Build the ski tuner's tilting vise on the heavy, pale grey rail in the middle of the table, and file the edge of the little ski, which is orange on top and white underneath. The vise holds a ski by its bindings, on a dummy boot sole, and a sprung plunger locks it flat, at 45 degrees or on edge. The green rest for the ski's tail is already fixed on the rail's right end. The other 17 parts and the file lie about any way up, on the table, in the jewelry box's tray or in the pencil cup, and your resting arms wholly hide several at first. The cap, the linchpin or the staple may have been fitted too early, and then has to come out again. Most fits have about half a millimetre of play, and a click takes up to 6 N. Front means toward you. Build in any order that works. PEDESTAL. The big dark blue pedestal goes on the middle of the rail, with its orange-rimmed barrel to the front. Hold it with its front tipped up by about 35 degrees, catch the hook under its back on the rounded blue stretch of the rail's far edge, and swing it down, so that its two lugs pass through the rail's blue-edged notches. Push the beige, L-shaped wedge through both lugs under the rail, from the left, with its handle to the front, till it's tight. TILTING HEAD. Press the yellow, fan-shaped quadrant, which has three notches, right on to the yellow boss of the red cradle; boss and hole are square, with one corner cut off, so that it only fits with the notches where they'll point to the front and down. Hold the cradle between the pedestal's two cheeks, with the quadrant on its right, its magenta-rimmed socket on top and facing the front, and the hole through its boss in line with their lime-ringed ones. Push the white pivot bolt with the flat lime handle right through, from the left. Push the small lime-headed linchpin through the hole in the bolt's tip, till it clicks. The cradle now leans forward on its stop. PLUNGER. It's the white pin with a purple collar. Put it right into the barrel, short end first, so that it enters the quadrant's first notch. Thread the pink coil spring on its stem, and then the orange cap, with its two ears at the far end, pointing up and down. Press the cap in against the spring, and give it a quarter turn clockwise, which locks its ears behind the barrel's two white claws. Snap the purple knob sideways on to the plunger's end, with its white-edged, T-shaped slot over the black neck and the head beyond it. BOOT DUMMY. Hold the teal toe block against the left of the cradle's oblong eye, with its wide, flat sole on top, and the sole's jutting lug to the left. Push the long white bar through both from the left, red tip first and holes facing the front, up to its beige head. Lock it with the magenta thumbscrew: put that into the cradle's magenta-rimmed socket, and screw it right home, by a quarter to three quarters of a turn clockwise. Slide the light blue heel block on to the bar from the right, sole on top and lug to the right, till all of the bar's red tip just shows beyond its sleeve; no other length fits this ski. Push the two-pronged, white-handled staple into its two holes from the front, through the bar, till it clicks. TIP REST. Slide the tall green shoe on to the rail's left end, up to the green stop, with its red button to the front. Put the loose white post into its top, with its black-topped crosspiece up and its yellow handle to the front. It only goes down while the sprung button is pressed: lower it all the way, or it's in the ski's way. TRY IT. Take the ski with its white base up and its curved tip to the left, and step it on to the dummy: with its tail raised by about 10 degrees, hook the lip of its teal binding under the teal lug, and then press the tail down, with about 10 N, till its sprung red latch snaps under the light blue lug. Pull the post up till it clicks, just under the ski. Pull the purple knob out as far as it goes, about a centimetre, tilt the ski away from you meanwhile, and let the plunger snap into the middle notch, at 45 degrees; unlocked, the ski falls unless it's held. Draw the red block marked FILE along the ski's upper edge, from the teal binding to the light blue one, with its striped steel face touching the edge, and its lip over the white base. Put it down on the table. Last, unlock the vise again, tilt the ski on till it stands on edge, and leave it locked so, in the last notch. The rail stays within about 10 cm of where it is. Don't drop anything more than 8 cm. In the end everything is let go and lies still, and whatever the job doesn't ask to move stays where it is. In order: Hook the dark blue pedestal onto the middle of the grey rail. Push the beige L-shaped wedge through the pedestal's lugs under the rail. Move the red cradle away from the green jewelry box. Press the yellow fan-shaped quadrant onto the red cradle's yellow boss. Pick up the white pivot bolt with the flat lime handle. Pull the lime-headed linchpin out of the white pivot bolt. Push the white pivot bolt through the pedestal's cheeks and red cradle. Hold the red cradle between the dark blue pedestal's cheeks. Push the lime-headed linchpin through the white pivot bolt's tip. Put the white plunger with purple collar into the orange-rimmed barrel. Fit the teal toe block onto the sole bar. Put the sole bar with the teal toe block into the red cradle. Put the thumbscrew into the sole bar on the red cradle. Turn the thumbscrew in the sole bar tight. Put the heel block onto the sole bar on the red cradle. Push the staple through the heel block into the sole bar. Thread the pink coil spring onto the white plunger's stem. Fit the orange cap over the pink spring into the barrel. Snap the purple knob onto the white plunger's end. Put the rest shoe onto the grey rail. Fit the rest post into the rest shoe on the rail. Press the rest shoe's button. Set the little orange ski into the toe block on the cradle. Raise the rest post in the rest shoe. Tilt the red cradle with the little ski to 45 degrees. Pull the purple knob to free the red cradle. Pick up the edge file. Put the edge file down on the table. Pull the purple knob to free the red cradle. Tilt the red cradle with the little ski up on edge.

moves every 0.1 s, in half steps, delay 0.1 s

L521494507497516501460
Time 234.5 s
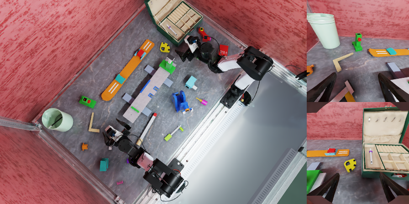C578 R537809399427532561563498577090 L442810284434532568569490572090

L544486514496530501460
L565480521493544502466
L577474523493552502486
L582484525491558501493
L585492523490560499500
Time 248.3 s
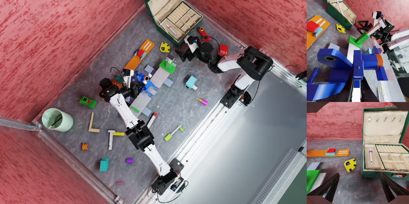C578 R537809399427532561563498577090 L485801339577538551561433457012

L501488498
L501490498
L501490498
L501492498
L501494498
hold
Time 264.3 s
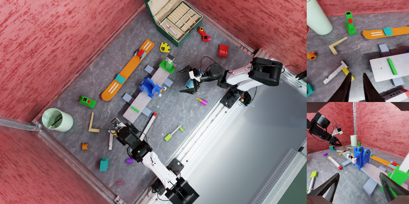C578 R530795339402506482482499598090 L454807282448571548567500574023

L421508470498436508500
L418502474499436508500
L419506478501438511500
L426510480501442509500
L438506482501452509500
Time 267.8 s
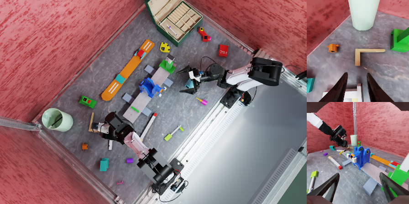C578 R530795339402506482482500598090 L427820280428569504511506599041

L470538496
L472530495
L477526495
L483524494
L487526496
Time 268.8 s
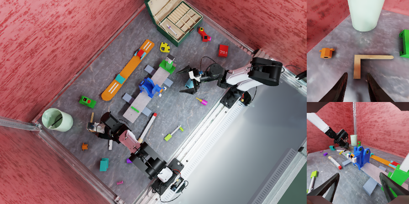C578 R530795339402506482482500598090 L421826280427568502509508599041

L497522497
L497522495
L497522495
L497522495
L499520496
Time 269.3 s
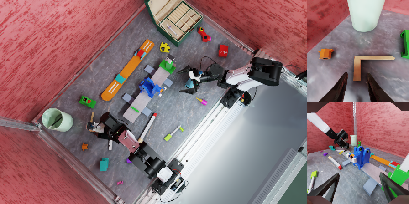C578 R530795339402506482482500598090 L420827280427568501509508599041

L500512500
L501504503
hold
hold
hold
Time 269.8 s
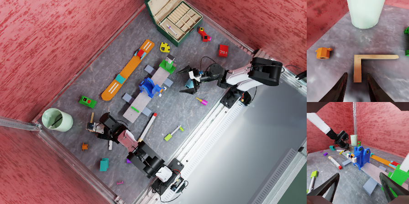C578 R530795339402506482482500598090 L420829280428570502511509599041

L500500500500498500460
L500500500500498500460
L501500498500498500480
L503502499500498500485
L503502497500498500485
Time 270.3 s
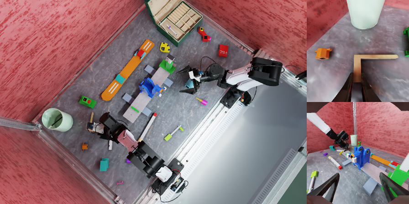C578 R530795339402506482482500598090 L420829280428569502511509599015

L503502497500500500485
L503502497
hold
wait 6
L507470498
L511440499
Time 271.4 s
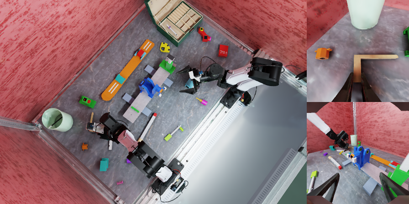C578 R530795339402506482482500598090 L420829280428569502510508599015

L540422486498504499490
L560408475501508503490
L579422469503510503490
L586448463501510498490
L583470464499510496490
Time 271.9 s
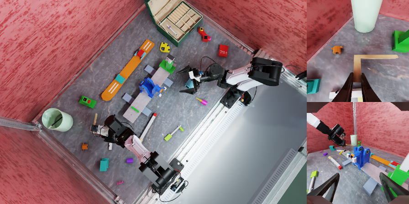C578 R530795339402506482482500598090 L431815275427568505514507599015

L559482475497508495490
L560480475499508496490
L567478475501510498490
L584478468501512496490
L562478478503508499490
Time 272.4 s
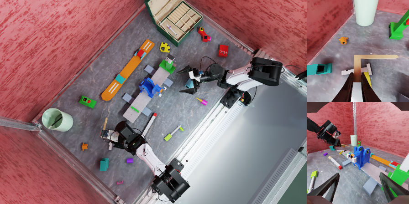C578 R530795339402506482482500598090 L445812268428569509519508598015

L561482480501508496490
L569488476499508496490
L586488467499510496490
L564488470499508497490
L564490472499506497490
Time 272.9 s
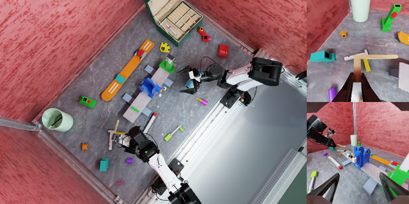C578 R530795339402506482482500598090 L459807265429568517527504596015

L570498472496506494490
L587498471496510494490
L564496470497504497490
L564504477495504496490
L570512485495506496490
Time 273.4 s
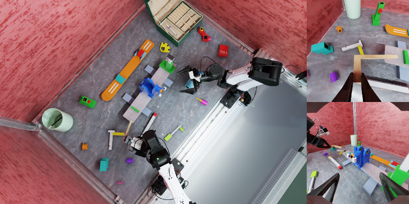C578 R530795339402506482482500598090 L472806263432569524535501594015

L584514494495512496490
L557508487
L541512503497502501490
L536518520499502502490
L545522542501510503490
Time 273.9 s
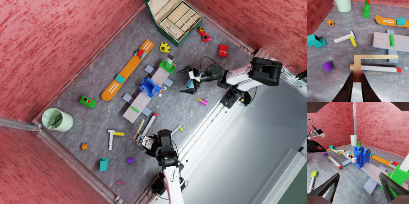C578 R530795339402506482482500598090 L486808267437570532546500589015

L529518533501506503490
L517516545505504504490
L509516562508506502490
L511520577510508503490
L510512566510508503490
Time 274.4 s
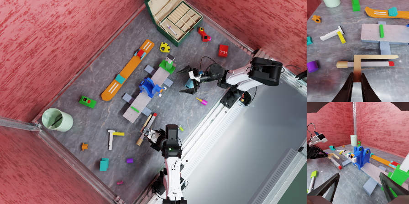C578 R530795339402506482482500598090 L492816276439572534551503586015

L506506565510510503490
L500496565512510502490
L497502562508510502490
L498498558508510501490
L497492554508508501490
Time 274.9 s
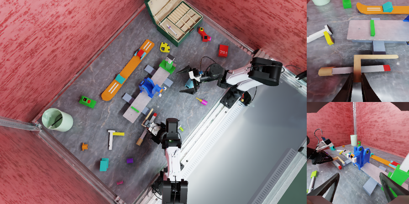C578 R530795339402506482482500598090 L492821284440571537555503584015

L501490549508508501490
L500490544508506501490
L501488536506506500490
L498486533506504500490
L493484534506504500490
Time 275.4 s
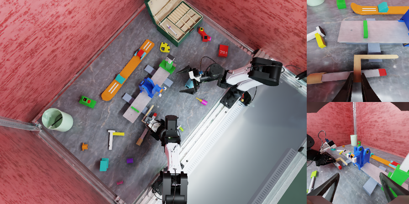C578 R530795339402506482482500598090 L492822289441570540557501582015

L491486535504504499490
L492486531
L495486528
L499486523
L500486519
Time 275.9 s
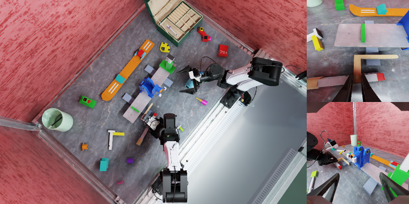C578 R530795339402506482482500598090 L491822291441570541557500582015

L499486516
L499486516
L500488515
L499494508
hold
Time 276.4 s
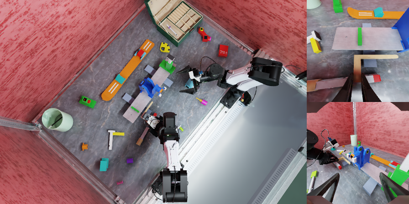C578 R530795339402506482482500598090 L491820294442569542558499581015

hold
hold
hold
L496500507
L491500514
L491500514
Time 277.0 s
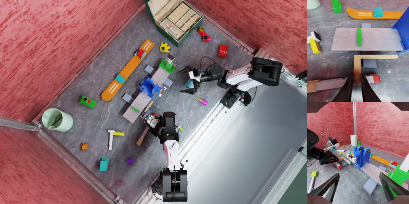C578 R530795339402506482482500598090 L490821294442570542558500581015

L491498514
L489496513
L487496513
L487496515
L489496515
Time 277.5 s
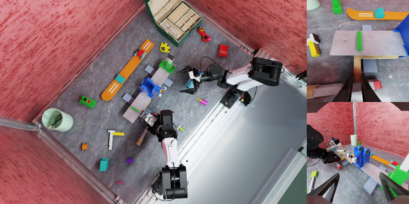C578 R530795339402506482482500598090 L488821296442570541558500582015

L488496517
L493494515
L497496510
L500496506
L501498504
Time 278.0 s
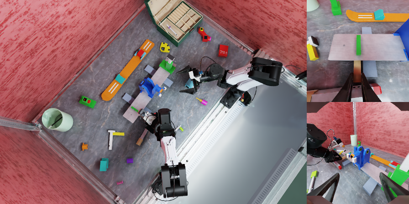C578 R530795339402506482482500598090 L486821297442570541558500581015

L499498504
L499498504
hold
hold
hold
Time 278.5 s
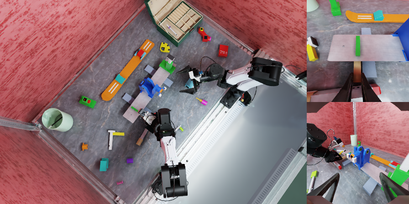C578 R530795339402506482482500598090 L486820298442570542558499581015

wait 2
L505500504500502500490
L510500507499504497490
L508498507
L507498504
L506500500
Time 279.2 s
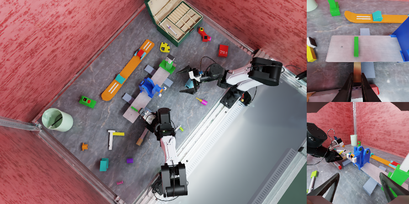C578 R530795339402506482482500598090 L486820299443570543559498581015

L506500500
L504500499
hold
hold
hold
hold
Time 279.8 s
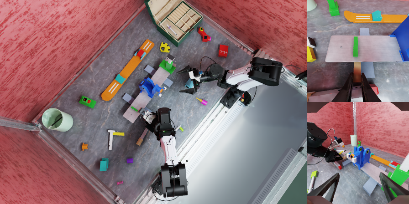C578 R530795339402506482482500598090 L486820299443570543559498581015

hold
L504502501
L505500504
L504500506
L504502506
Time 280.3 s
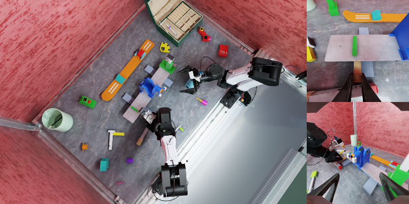C578 R530795339402506482482500598090 L487820300444571543560499580015

L503502505
L503502505
L503502505
L503502505
L503502503
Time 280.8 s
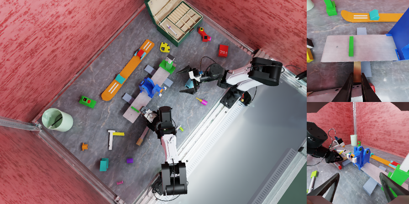C578 R530795339402506482482500598090 L488820301444571543560499580015

L505500504
hold
hold
hold
hold
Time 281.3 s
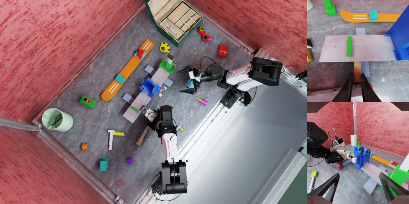C578 R530795339402506482482500598090 L489820302444571543560499580015

hold
hold
L503500503
L506498508
L507496511
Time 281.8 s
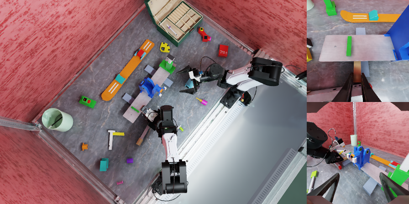C578 R530795339402506482482500598090 L489820302444571543560499580015

L509498511
L508498513
L509498511
L508498513
L509498511
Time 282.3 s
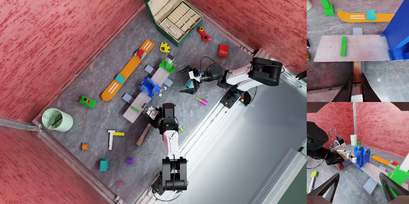C578 R530795339402506482482500598090 L491820304443571542560499580015

L508498513
L508498513
L508498513
L507498511
L507498511
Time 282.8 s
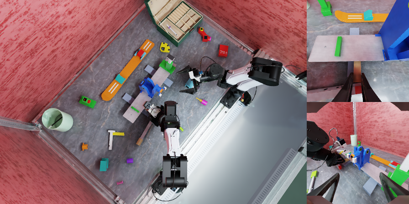C578 R530795339402506482482500598090 L493820307444571543560499580015

L508498513
L508498513
L508498513
L507498511
L507498511
